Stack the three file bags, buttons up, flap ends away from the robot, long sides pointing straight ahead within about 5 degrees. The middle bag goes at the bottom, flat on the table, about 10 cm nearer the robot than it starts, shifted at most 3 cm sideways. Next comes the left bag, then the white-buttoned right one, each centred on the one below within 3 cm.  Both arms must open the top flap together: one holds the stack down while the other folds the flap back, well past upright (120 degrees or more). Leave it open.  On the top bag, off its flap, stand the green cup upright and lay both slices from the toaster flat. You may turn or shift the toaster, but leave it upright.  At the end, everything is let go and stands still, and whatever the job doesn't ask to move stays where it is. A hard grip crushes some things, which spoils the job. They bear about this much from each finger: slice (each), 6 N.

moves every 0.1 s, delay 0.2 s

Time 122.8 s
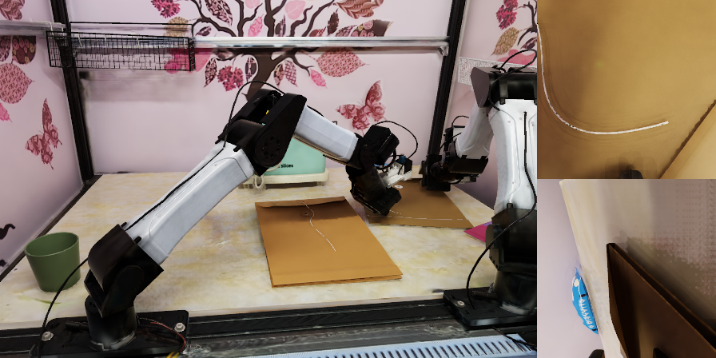C520 R617599515489549587493587451030 L574602458549575544552515416000

R502507515497500501500 L488531491495500507500
R501507511497500501500 L488531491494500507500
R500507505497500501500 L488531490494500507500
R500507501 L488531490494500507500
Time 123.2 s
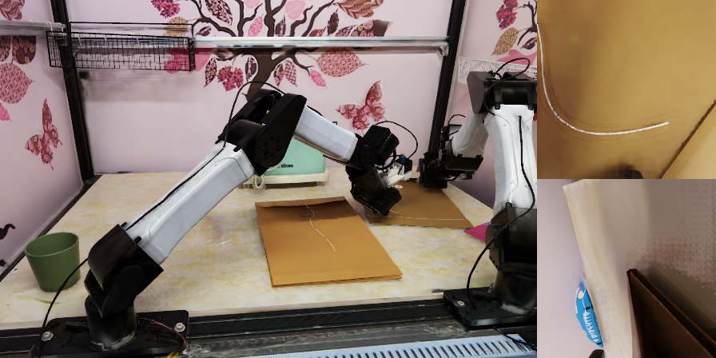C520 R618599521489549587493587451030 L574602458550575544552515416000

R500507499 L488530491494500507500
R500507499 L488530491494500507500
R500507499 L488530491494500507500
R500507499 L488530491494500507500
R500507499 L488530491494500507500
R500507499 L488530490494500507500
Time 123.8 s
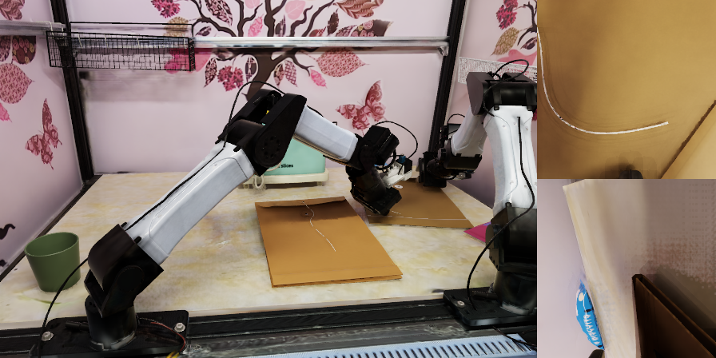C520 R618599522489549586493586450030 L574602458550575544552515416000

R500507498 L488530490494500507500
R500507498 L487530491494500507500
R500507497 L487530491494500507500
R500506497 L488530490494500507500
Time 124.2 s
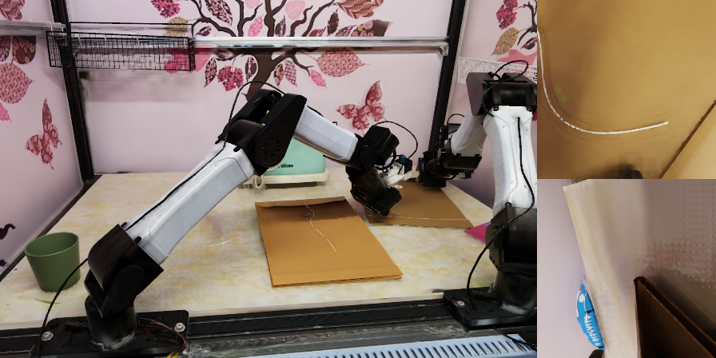C520 R618599523489549586493586450030 L574602458550575544552515416000

R499506497 L488530490494500507500
R499506497 L487530490494500507500
R500506497 L487530490494500507500
R500506497 L487530490494500507500
R500506498 L487530490494500508500
R499506498 L487530490494500508500
R499505498 L487530490494500508500
R500505498 L487530490494500508500
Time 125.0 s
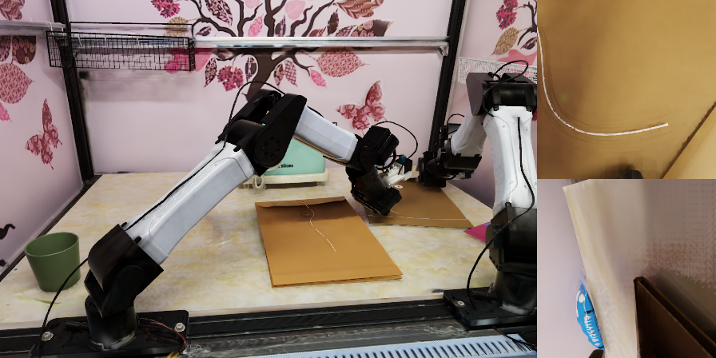C520 R618599523489549586493586450030 L574602458550574545552515416000

R500505498 L487530490494500508500
R500505498 L487530490494500508500
R500504498 L487530490494500508500
R500504498499500500470 L488498492495500506500
R500504498499500500470 L489466495497500504500
R500498500501500500489 L491443497498499503500
R501494499 L494423498500500500500
R500494499 L501416502503500496500
